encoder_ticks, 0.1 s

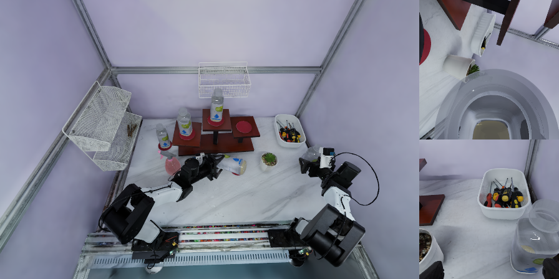R joints -45 64 32 3 -45 -19, 307 -435 168, 93 7 -37, 5 -100 -5, 91. L joints -38 85 33 41 19 -104, 298 -1 181, 52 -83 -18, 34 2 94, 59. Camera -117 74 883, 62 -2 -79, -3 -100 1
1536,2781,2410,2079,1541,1832,91,1615,3011,2423,2518,2264,870,59

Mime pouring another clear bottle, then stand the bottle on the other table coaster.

1411,2863,2379,2170,1468,1763,92,1615,3019,2429,2535,2287,869,18
